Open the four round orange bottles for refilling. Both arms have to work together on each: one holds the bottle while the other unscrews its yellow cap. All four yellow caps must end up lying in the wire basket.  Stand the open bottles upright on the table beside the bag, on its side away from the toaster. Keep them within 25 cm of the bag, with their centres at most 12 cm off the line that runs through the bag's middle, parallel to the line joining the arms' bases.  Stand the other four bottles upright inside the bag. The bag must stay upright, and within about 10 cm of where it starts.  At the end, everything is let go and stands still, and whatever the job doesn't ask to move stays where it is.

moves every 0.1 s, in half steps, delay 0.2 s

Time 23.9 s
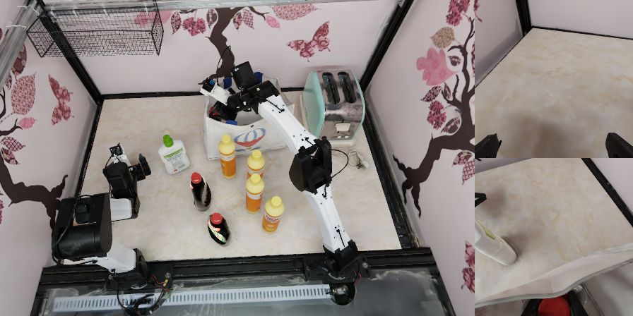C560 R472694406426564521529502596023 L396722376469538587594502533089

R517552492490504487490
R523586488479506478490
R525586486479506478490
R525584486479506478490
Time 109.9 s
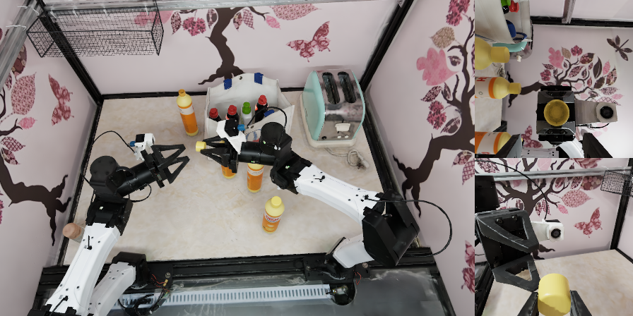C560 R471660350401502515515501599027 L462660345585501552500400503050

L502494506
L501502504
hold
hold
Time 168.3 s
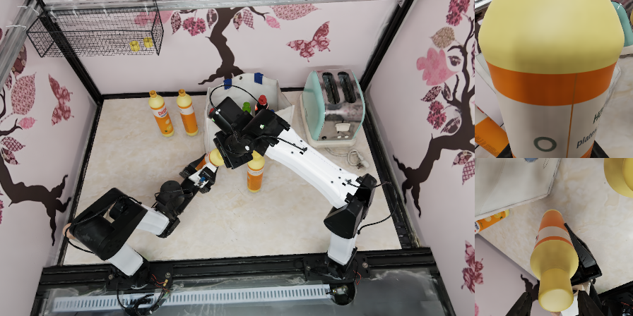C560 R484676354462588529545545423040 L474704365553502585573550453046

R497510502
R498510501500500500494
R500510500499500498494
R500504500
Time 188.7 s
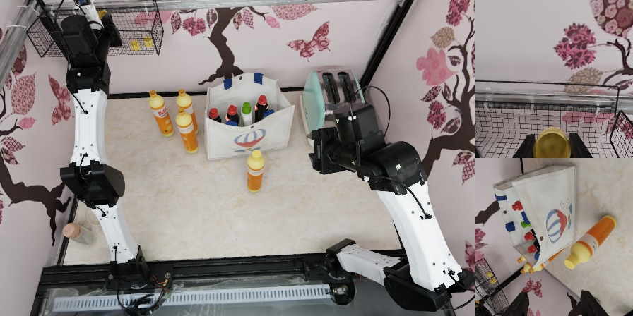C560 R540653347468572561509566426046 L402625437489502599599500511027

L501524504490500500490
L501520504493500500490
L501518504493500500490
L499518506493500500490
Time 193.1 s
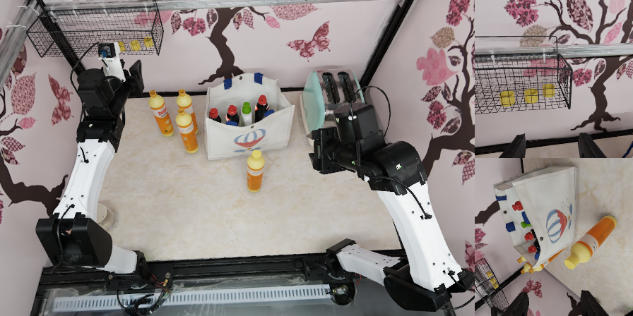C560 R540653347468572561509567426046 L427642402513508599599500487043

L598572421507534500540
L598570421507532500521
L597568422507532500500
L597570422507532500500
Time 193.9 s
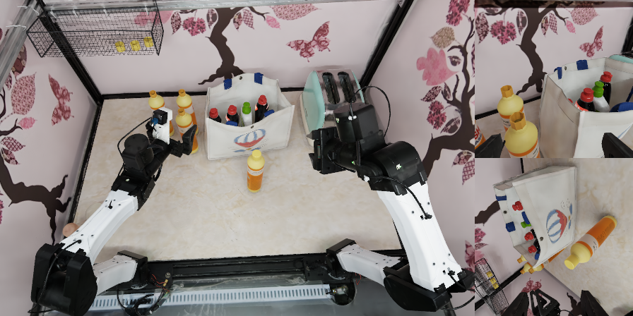C560 R540653347468572561509567426046 L459676376546513588588500453083

L591582421500528500500
L591580421500526500500
L591582424502526499500
L584576432502522496500
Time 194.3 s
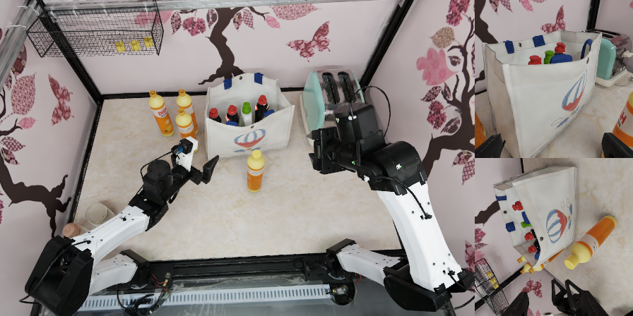C560 R540653347468572561509567426046 L476692361561517577578500438083

L577564439504520495500
L567544457506514491500
L562528469507512490500
L550514493506506488500
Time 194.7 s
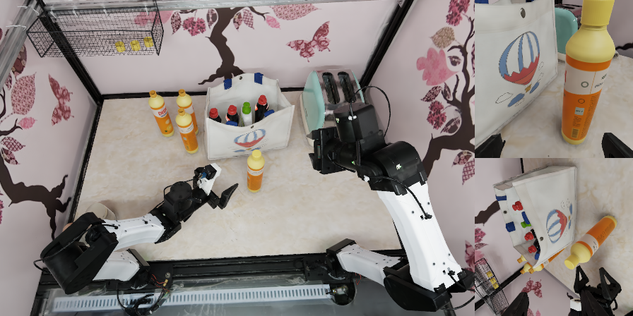C560 R540653347468572561509567426046 L490708348572521566567501426083

L542506509504502489500
L526492515504498489500
L518482514504498489500
L509480508503498490500
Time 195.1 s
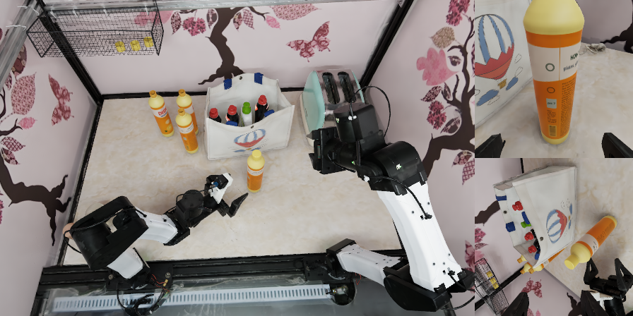C560 R540653347468572561509567426046 L496713347574520564565502424083

L506488505500498493500
L506494505
L506494505
L505496504
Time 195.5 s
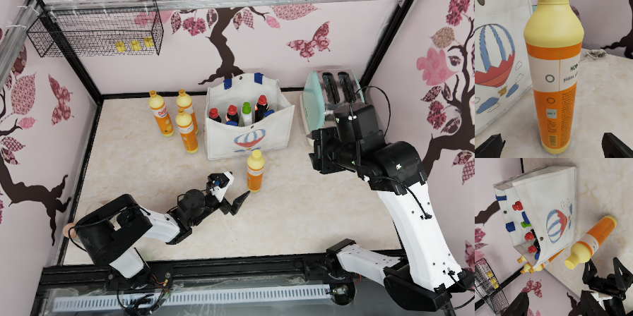C560 R540653347468572561509567426046 L497711348574517565565502424083

L504500502
L503504500
hold
hold
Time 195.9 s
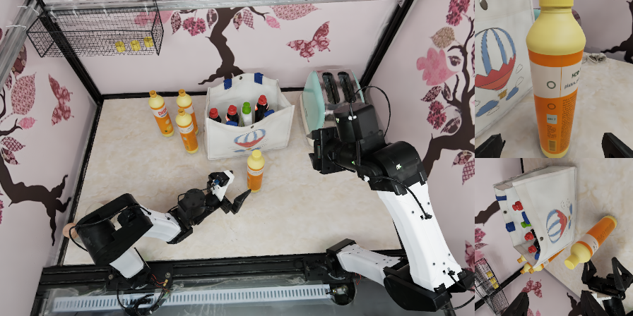C560 R540653347468572561509567426046 L498710348574516565566500425083

hold
hold
L509500506505500496500
L520500513510500490500
L536506528512500489500
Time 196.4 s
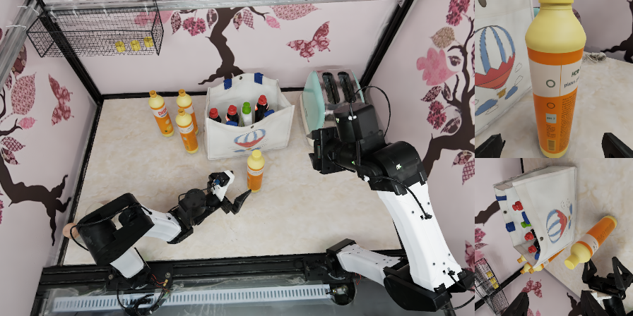C560 R540653347468572561509567426046 L498711348574516565566500425083

L550504540512500486500
L553494543512500486500
L546490538512500489500
L533494527507500492500
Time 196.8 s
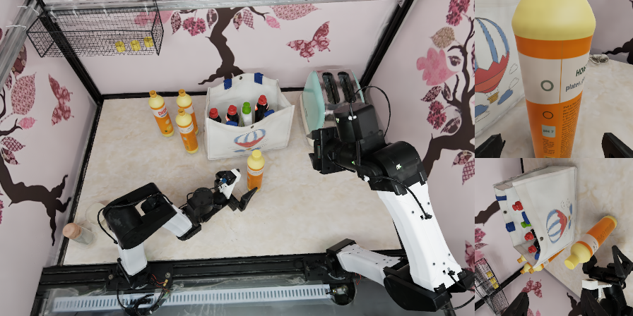C560 R540653347468572561509567426046 L506715354575510565566500425083

L527502522
L514506512500500500479
L504508505500500503479
L497508500500500503488
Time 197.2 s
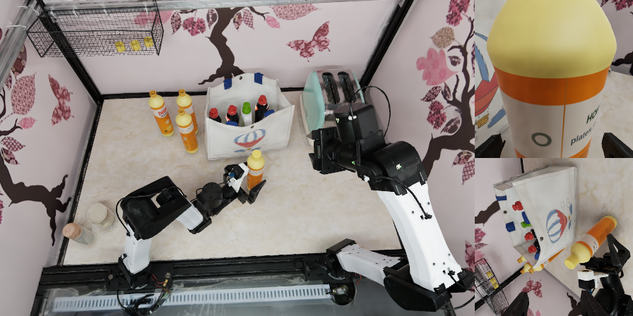C560 R540653347468572561509567426046 L511714359575505566566500425074

L497508500
L497508500
L499508498
L499508498500500503460
L499508498500500503460
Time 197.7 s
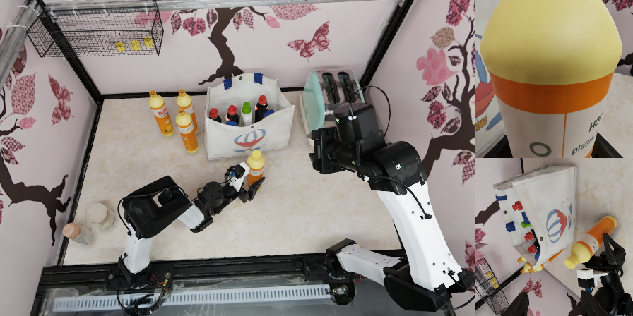C560 R540653347468572561509567426046 L511714359575505566566500425062

L499506498500500503460
L499506498498500501460
L499506498498500501460
L499506498498500501460
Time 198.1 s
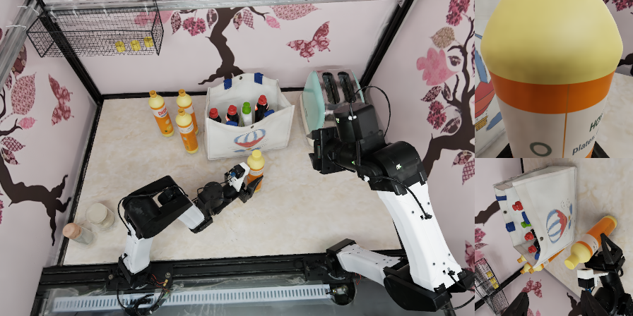C560 R540653347468572561509567426046 L511714359575505566566500425046

L499506498
L500468500503500498490
L501432502507500492490
L501432502507500492490
L501436502507500492490
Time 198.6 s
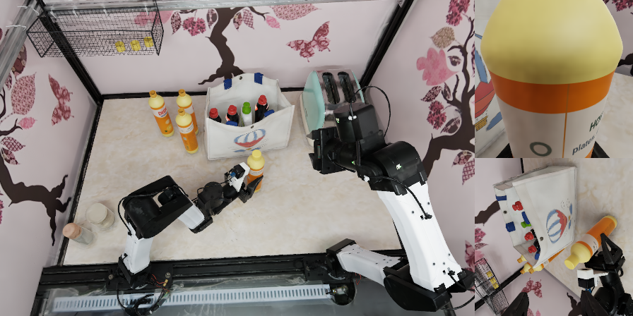C560 R540653347468572561509567426046 L511714359575506566566500425046

L502436503510500487490
L504436502512500486490
L504434502512500486490
L502436503512500486490
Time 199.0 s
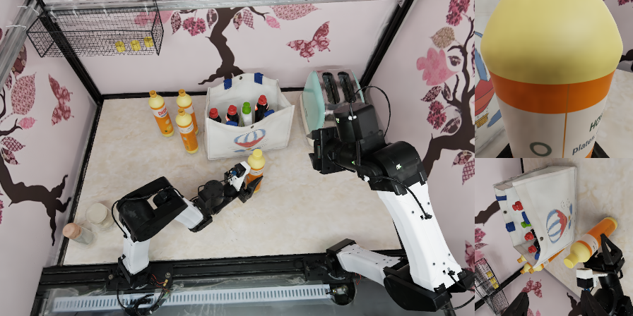C560 R540653347468572561509567426046 L511714359575509566566500425046

L502410503515500486490
L502386503519500486490
R479512498494494499500 L499392506527500492490
R460524497488490497500 L498410511536500498490
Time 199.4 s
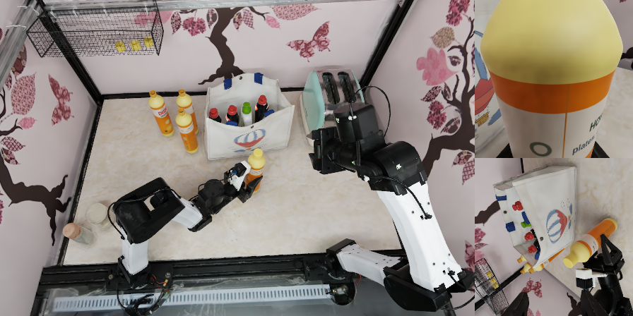C560 R540653347468572561509567426046 L510712358575512565566500425046

R431546495480482493500 L492448516546498515490
R413560491472480489500 L488474517554496529490
R416562488470482487500 L482472516559496535490
R428556487473486488500 L479472516559496538490
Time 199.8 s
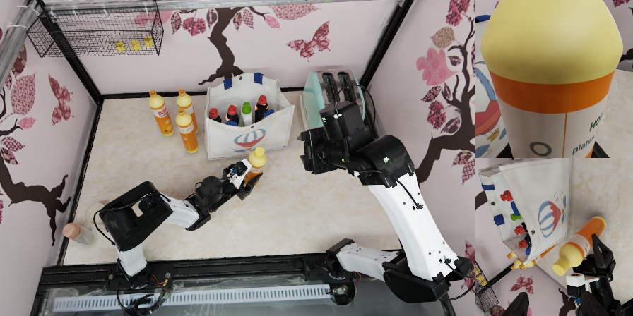C560 R530659347464578551519560422046 L510706358575509566564516425046

R448544487479490488500 L482474513548496531490
R458536484482492489500 L486474511540496523490
R479522486487496492500 L492464509530496510490
R493514488491500494500 L494458509523498500490
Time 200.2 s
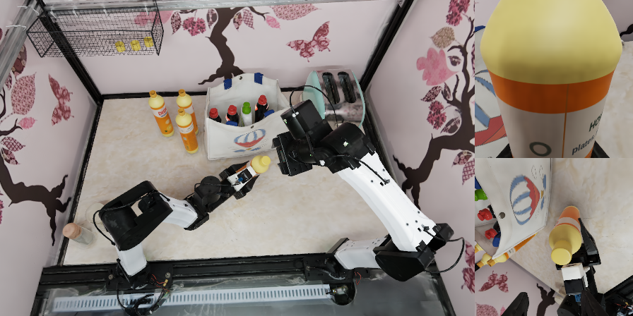C560 R519666346465585539530549418046 L507710359573513568557543430046

R505508486494502495500 L496452508520498493490
R505506486495502496500 L499448508517498490490
R505506486495502496500 L499446508518498487490
R504506489495502496500 L499446508518498487490
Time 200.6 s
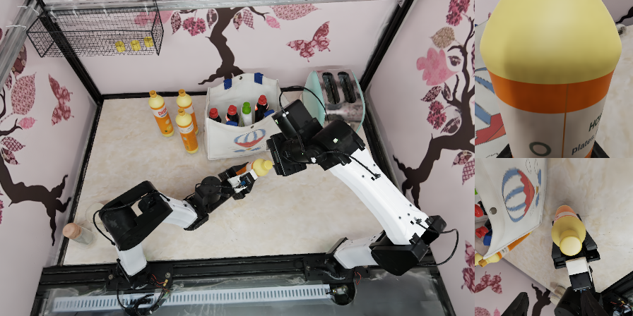C560 R517668346465586537531548418046 L507711359572516568554549432046

R506504491 L499446508516498485490
R504504495 L499448508514498485490
R503502498 L499452506512500486490
L502462503510500487490
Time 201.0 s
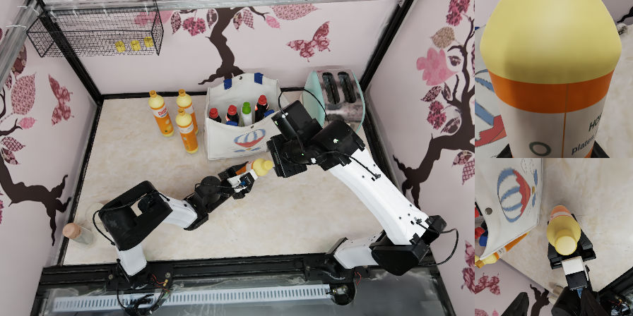C560 R518668345466587535531546416046 L506709360571513569555550433046

L503476500507500492490
L504490499
hold
L503504498
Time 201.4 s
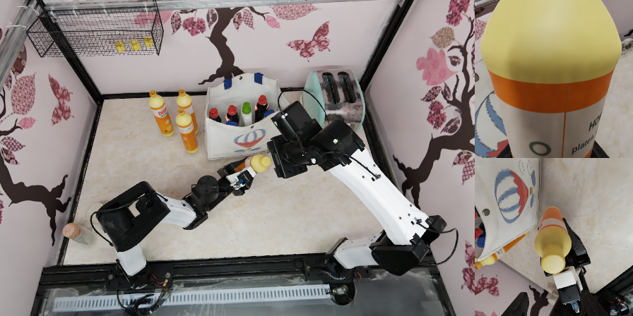C560 R518668344467588535531545416046 L506704361572506570558550436046

L503504500
L503504500
L503504500
L502504499
L501504502
L501504502
L503504500
L502504499
R490518510 L501504502
R482536516 L500504503
R477550522 L501504502
R475558524
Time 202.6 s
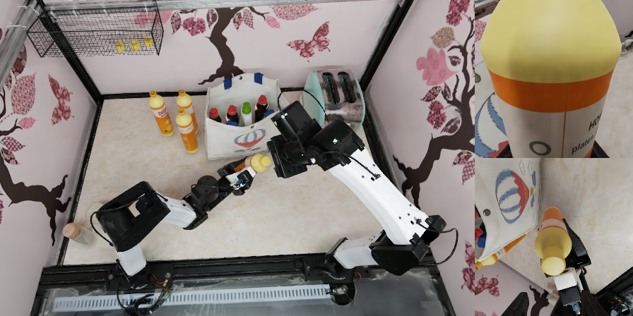C560 R517669345467587535530546416046 L506704361571506570558550436046

R477546522
R478536521
R485522514502500503494
R489516508501500502494
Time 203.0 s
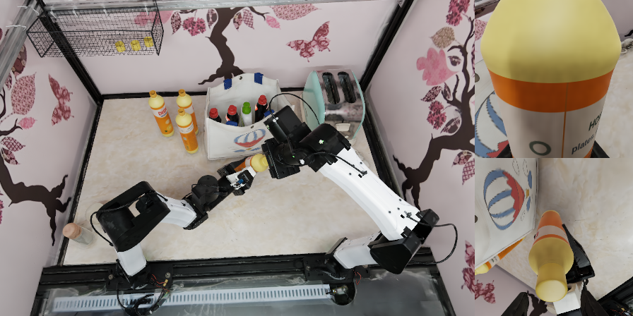C560 R515677348468588535531544416046 L506704361571506570558550436046

R495512504
R497512502
R497512500
R499514498
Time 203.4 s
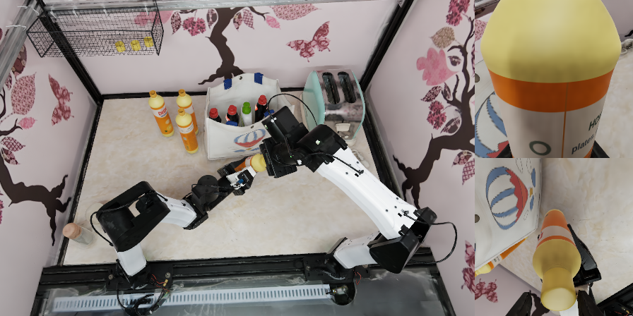C560 R514677349467587536530546416040 L506704361571506570558550436046

R499512498499500498494
R499508498500498500494
hold
hold
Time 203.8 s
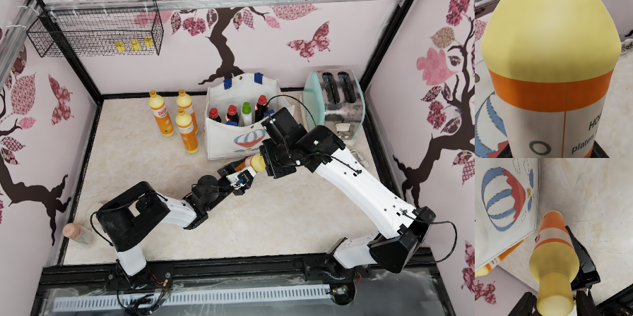C560 R513679349467588535531545416035 L506704361571506570558550436046

hold
hold
R500498497500500500465
R500498497500500500465
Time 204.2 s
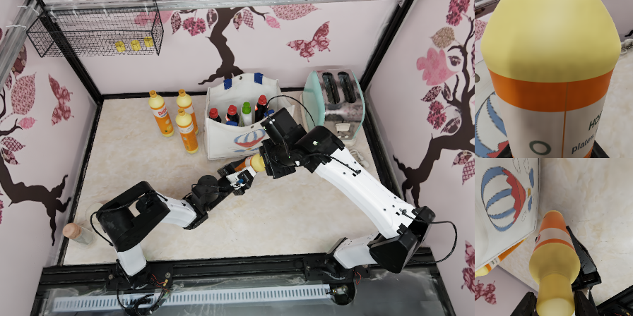C560 R513679350467588535531545416035 L506704361571506570558550436046

R502496499500500500473
R502498499500500500473
R502498499500500500473
R502498499517458482490
R502498499533416465490
R502498499547378449490
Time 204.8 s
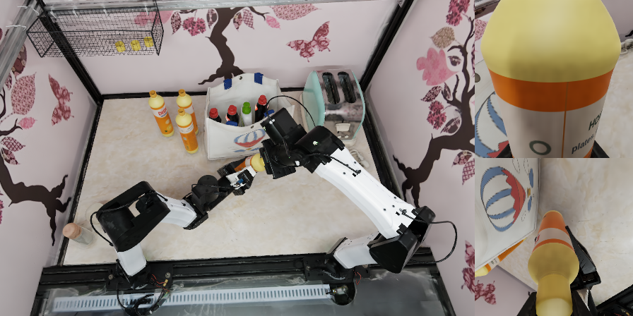C560 R513679349467588535533546417027 L506704361571506570558550436046

R502498499555358441490
R500498497559350435490
R502496499561346434490
R499494498562344436490
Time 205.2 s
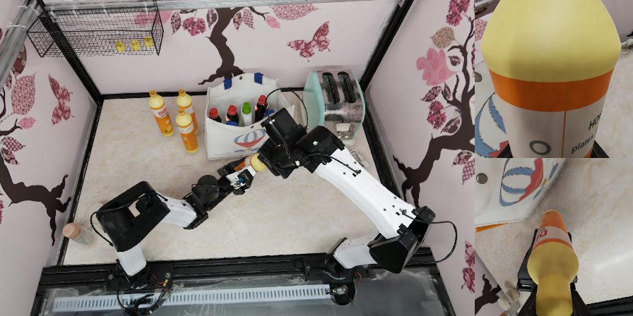C560 R514679349468588535581545463027 L506704361571506570559550437046

R499492498562342436490
R498490497560342437490
R498492497559340435490
R495492496559340435490
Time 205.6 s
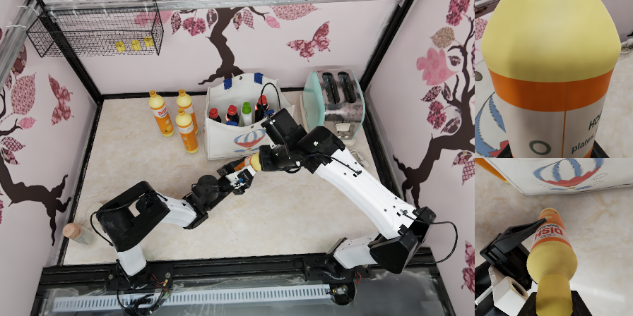C560 R515679349469588537591516539027 L506704362570506571559550437046

R494492495559340435490
R492492496557340437490
R491492494557340437490
R491492494556340438490
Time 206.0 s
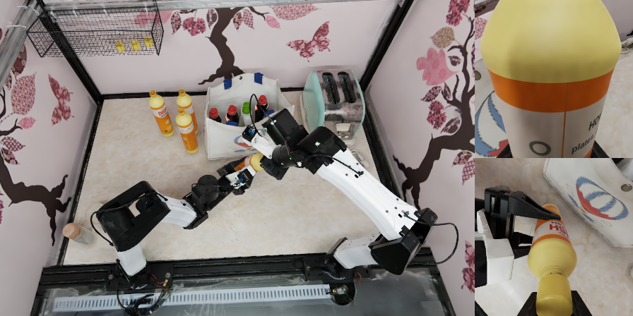C560 R516679349470588538538475589027 L506704361571507570559550436046

R489492496555340436490
R488494494555340436490
R488494494555340436490
R490494493539382455490
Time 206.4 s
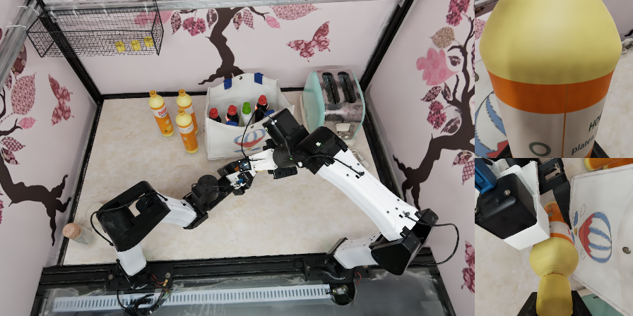C560 R516678350470587538459452578027 L506704361571507570558550436046

R491490492522424473490
R495478486509458488490
R501466482503476498490
R505454476500484500490
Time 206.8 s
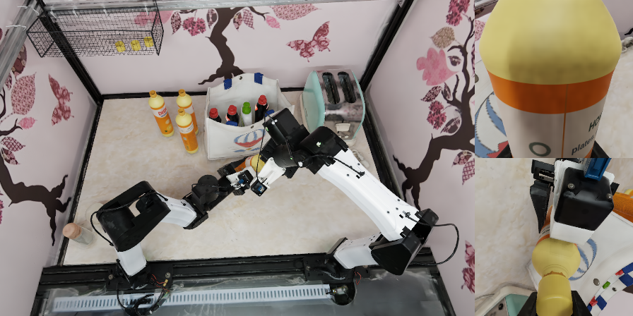C560 R516677350470587538422455542027 L506704361572507570557551436046

R508450474497490502490
R508462477497492502490
R504484479494494502490
R502500483493494500490
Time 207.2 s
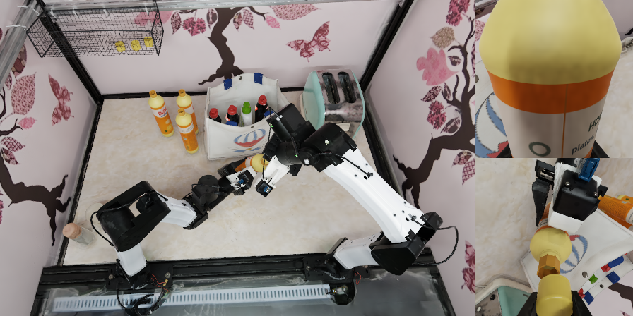C560 R517670348468586540420453537027 L506704361571507570557551436046

R499500486493496500490
R499498488496496501490
R499498488496496501490
R497496492
